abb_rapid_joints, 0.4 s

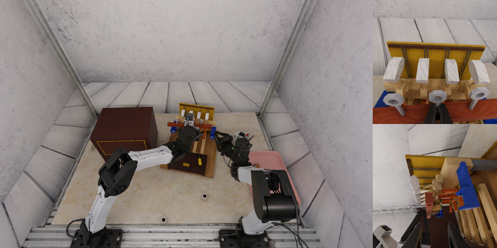R joints 2 89 32 48 -26 83, 421 -219 179, 87 46 -15, -11 -12 -99, 34. L joints -49 127 94 18 -35 -13, 483 -99 193, 95 -22 -22, -21 -98 7, 4. Camera -129 -73 881, 67 1 -74, 0 -100 -1
T_ROB_R: MoveAbsJ [1.9,88.6,32.4,47.6,-26.2,82.9], vmax, fine, tool0;
T_ROB_R: g_MoveTo 33.6;
T_ROB_L: MoveAbsJ [-48.7,127.3,93.6,18.3,-34.7,-13.3], vmax, fine, tool0;
T_ROB_L: g_MoveTo 4.5;

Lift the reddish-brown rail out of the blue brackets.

T_ROB_R: MoveAbsJ [4.1,94.1,34.7,55.4,-23.7,85.9], vmax, fine, tool0;
T_ROB_R: g_MoveTo 32.8;
T_ROB_L: g_MoveTo 0.0;
